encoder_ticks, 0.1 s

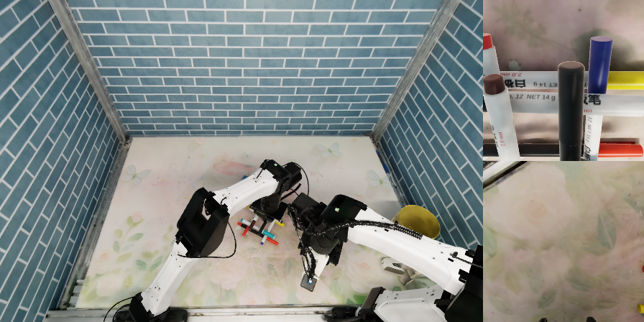R joints 47 77 61 -75 0 -105, 142 -150 138, -1 0 -100, 46 89 0, 24. L joints -49 136 120 -75 0 -19, 298 -37 62, -3 2 -100, -50 -86 0, 9. Camera -117 61 880, 63 -2 -77, -1 -100 1
2585,2919,2746,1196,2052,849,24,1496,3592,3409,1193,2051,1836,9

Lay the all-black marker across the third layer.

2585,2919,2746,1196,2051,849,23,1485,3575,3362,1244,2051,1831,2
